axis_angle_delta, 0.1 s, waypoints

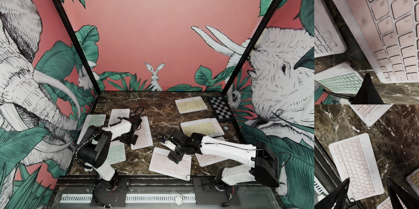R 148 -45 91, 16 28 -95, 87 -50 0, 79. L 234 244 24, 0 22 -98, -25 -95 -21, 0. Camera -132 60 869, 64 -1 -77, 0 -100 1

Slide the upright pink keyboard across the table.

right position: 0.0 0.0 0.0; rotation: 0.60 -0.12 -0.79 0.5; gripper: 8.0
left position: -1.1 -0.1 -1.4; rotation: -0.08 0.92 0.39 2.5
